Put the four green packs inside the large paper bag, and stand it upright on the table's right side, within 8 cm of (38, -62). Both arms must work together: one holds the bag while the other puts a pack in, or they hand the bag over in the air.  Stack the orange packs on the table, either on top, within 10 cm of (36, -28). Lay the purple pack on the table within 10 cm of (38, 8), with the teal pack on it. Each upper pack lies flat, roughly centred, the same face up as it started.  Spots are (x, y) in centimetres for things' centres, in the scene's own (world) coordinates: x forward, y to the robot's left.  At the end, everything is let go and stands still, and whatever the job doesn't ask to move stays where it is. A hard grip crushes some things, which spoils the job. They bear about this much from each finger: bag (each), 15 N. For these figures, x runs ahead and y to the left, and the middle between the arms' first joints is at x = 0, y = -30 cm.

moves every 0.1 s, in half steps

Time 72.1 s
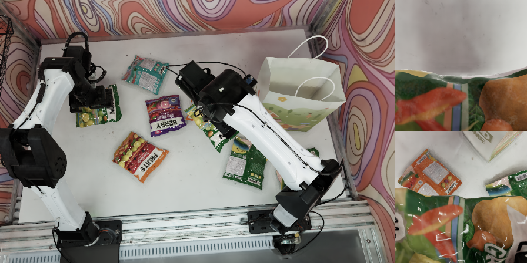C571 R516664322514595528569511429081 L413703342500600498599500515088

R562412533535482487500
R555422530531486490500
R553418529532486488500
R554416532533484487500
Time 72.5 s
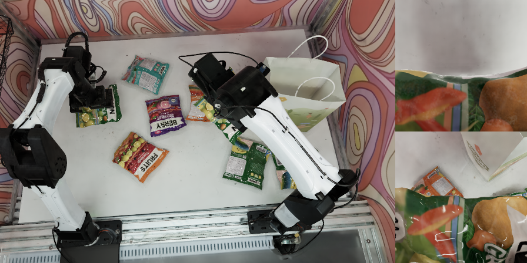C571 R523655326515591539575515436081 L413703342500600498599500515088

R561408535534484485500
R552420531530488487500
R555416528531486486500
R555416528530484483500
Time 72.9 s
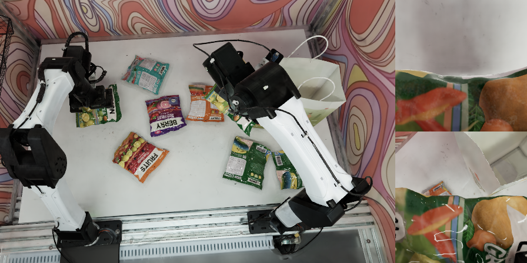C571 R530646329516587547581516443081 L413703342500600498599500515088

R562406533531484481500
R551418528528488487500
R555418528529486485500
R558418527526482481500
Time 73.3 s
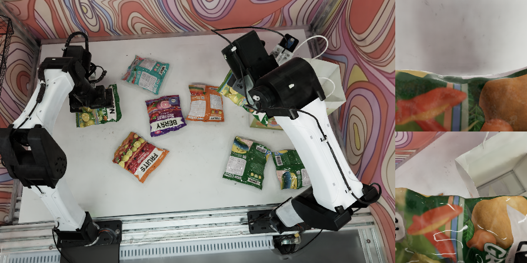C571 R538637332518582554586514451081 L413703342500600498599500515088

R565408535529480480500
R552418531527484484500
R554424532527482484500
R557424535529478485500
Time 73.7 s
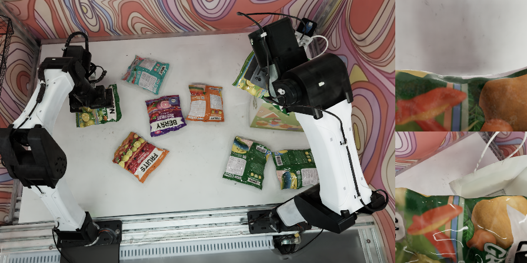C571 R545630335519578559590509458081 L413703342500600498599500515088

R565414541535476486500
R546420534535480492500
R540422536535474492500
R543430544533470491500
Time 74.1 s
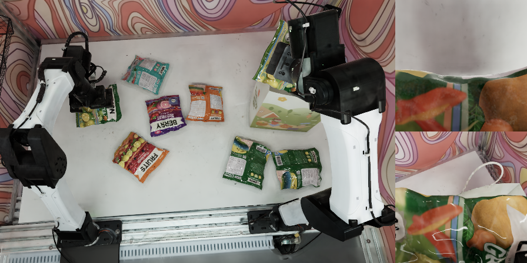C571 R557623339519573566594505467081 L413703342500600498599500515088

R551432552533470491500
R536438545532474493500
R523440541532472493500
R515442538532474493500
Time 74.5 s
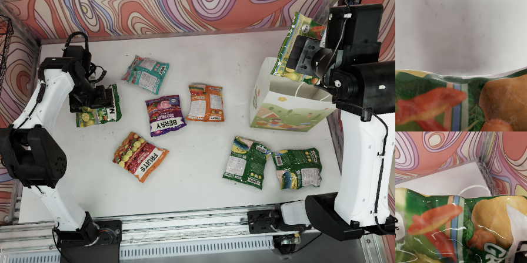C571 R566621343515570570597503477081 L413703342500600498599500515088

R518442537531476495500
R520442533531480495500
R514442531531482495500
R509444528530484496500
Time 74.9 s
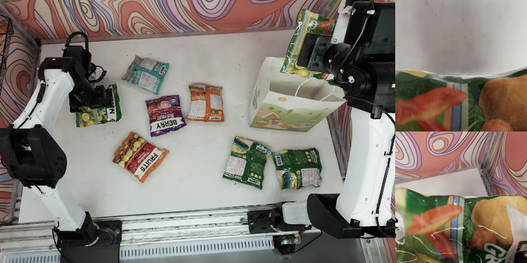C571 R570619345511567573599501484081 L413703342500600498599500515088

R508444526530486496500
R508444526530488496500
R511444525530490496500
R509444524530490496500
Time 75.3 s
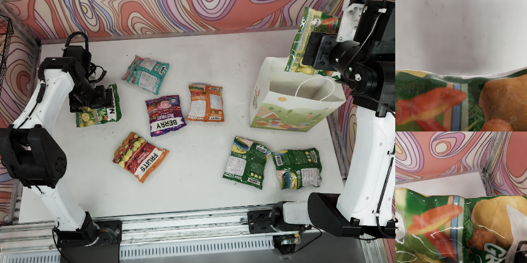C571 R572619347508566575599500489081 L413703342500600498599500515088

R506446520528492497500
R501448518527494499500
R497448516527496499500
R499448517527498499500
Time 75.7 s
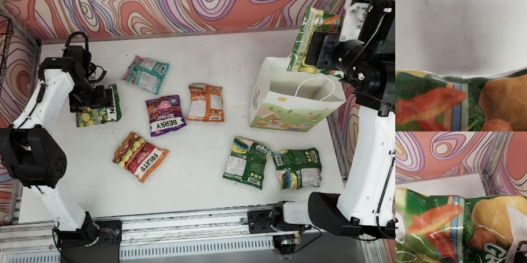C571 R573618347507565575600500490081 L413703342500600498599500515088

R499448517527498499500
R499450517527498499500
R500452515525498498500
R500460513521500499500
